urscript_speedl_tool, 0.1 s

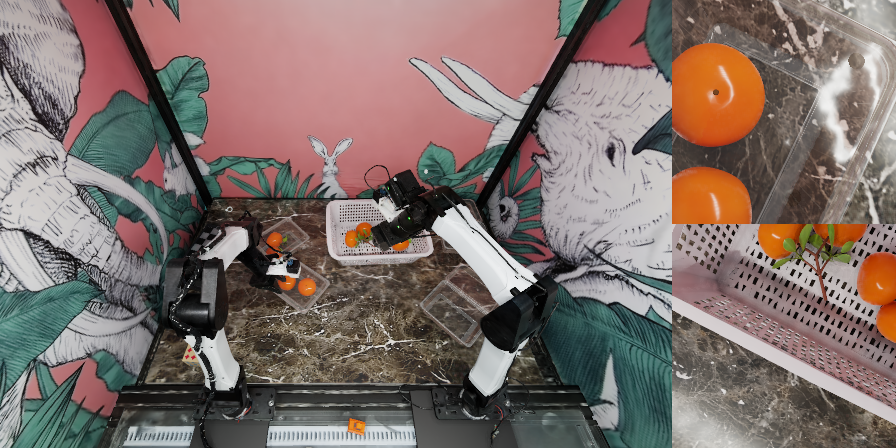R 154 635 487, -20 91 35, 87 0 50, 81. L -159 796 423, 46 88 -12, -17 -5 -98, 39. Camera 882, 1 77 64, 100 -1 0

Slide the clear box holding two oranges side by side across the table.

speedl(in_tool([0.000, 0.000, 0.000, 0.00, 0.00, 0.00]), a=5) # right
rq_move(39) # right
speedl(in_tool([0.000, 0.000, 0.000, 0.01, 0.01, -0.05]), a=5) # left
rq_move(146) # left
